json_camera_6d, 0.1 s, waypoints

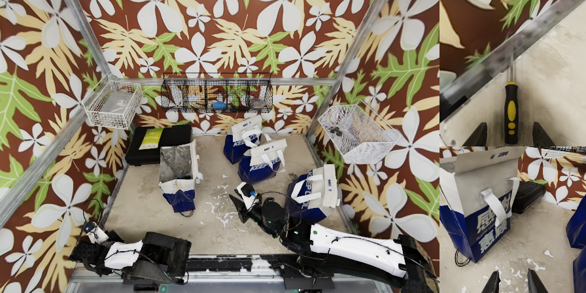R 56 182 654, -66 -39 65, 74 -52 43, 27. L -474 391 734, -51 9 85, 69 -55 47, 43. Camera 839, -1 -66 -75
{"right": {"position": [0.056, 0.182, 0.654], "rotation": [-0.170, -0.762, -0.625, 0.735, -0.521, 0.434], "gripper": 0.027}, "left": {"position": [-0.474, 0.391, 0.734], "rotation": [-0.516, -0.828, -0.221, 0.685, -0.553, 0.474], "gripper": 0.043}}

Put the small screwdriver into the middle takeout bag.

{"right": {"position": [0.056, 0.182, 0.653], "rotation": [-0.165, -0.764, -0.624, 0.737, -0.515, 0.437], "gripper": 0.027}, "left": {"position": [-0.475, 0.401, 0.747], "rotation": [-0.512, -0.832, -0.215, 0.690, -0.547, 0.474], "gripper": 0.042}}
